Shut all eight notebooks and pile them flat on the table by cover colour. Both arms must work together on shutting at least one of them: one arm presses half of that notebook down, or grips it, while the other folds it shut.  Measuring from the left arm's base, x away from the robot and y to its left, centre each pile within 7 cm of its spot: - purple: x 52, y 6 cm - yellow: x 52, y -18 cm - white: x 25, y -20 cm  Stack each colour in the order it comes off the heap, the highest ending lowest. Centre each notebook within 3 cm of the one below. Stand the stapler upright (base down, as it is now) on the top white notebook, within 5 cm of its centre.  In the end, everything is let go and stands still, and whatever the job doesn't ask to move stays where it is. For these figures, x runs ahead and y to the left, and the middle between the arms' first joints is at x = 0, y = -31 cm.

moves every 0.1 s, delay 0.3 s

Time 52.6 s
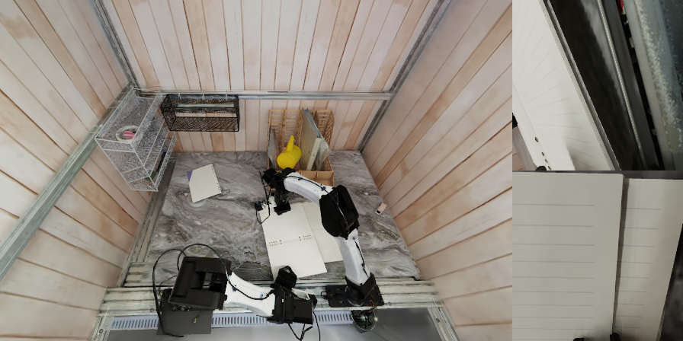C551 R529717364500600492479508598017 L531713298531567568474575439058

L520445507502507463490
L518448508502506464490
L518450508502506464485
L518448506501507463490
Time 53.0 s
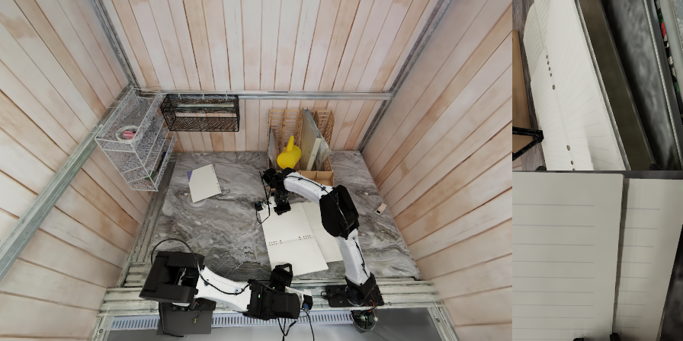C551 R529717364500600492479508598017 L532705299553556564484580443056

L518448509501506463484
L518447510502506463489
L513461514501503471484
L507477516501500479490
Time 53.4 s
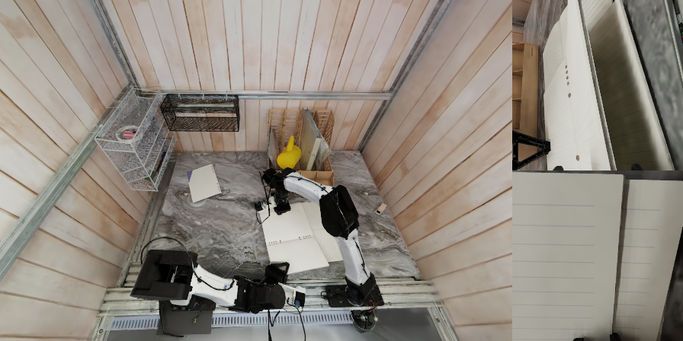C551 R529717364500600492479508598017 L531703301566546560493583444036

R505473493500511500500 L504488509500498487477
R510446487500522501500 L503493503500497492482
R513428481504540505500 L506484501500497491495
R515417476507553509500 L504492499500499496500
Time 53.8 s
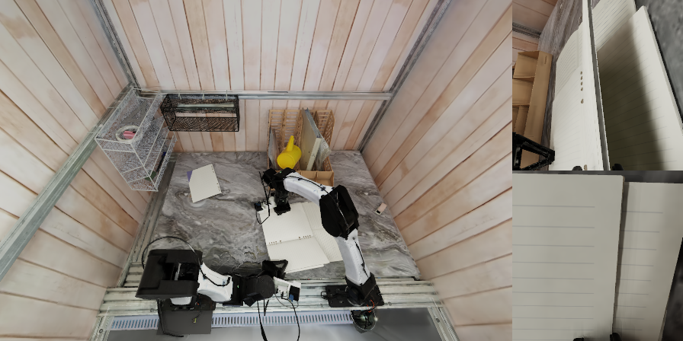C551 R529717364500600492480508598017 L530704305572538558501583445012

R523420467508558510500 L504492501500499496500
R525430468510558509500 L504493501500499496500
R528439468511556508500 L503487502499499496499
R531443468511555506500 L502482503499499496499
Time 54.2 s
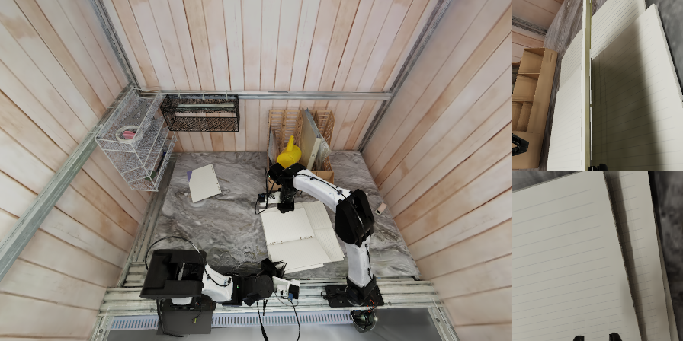C551 R533699358494600497515504599017 L530702306572534560506584445002

R535443470513555504500 L500477504499499496499
R538442471515556503500 L500473504499500496499
R541443472516556503500 L502475505500500495499
R544444473518557502500 L505478504500499494499
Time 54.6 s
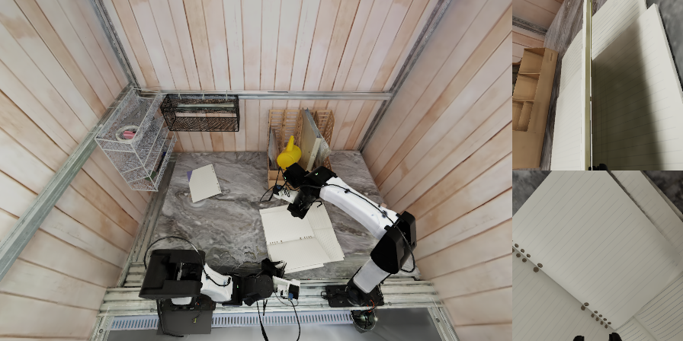C551 R541680344489599509561500579017 L530702306572535560505584445002

R525440478518539508500 L507479504500499493499
R504434484521521513500 L507479504500498493499
R497450496517511512500 L506480504500498493499
R500469504513508508500 L506480504500499493499
